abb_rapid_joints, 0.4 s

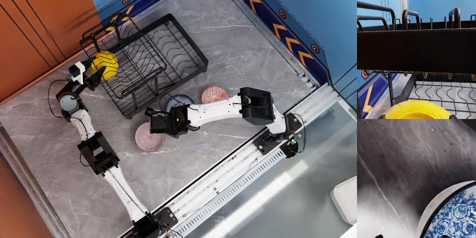R joints 56 116 86 -52 20 23, 279 3 60, 36 -9 -93, 47 -84 26, 42. L joints -3 167 133 73 75 -35, 596 110 172, 15 -98 16, -99 -16 -4, 50. Camera -53 215 1426, 23 -17 -96, -60 -80 0
T_ROB_R: MoveAbsJ [55.9,116.3,85.8,-51.9,20.0,23.4], vmax, fine, tool0;
T_ROB_R: g_MoveTo 41.8;
T_ROB_L: MoveAbsJ [-2.8,167.2,132.8,72.5,75.0,-35.4], vmax, fine, tool0;
T_ROB_L: g_MoveTo 49.9;

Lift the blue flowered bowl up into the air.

T_ROB_R: MoveAbsJ [55.3,116.8,83.5,-49.1,19.9,22.0], vmax, fine, tool0;
T_ROB_R: g_MoveTo 14.2;
T_ROB_L: MoveAbsJ [-4.3,171.6,135.9,69.4,72.9,-32.4], vmax, fine, tool0;
T_ROB_L: g_MoveTo 27.5;
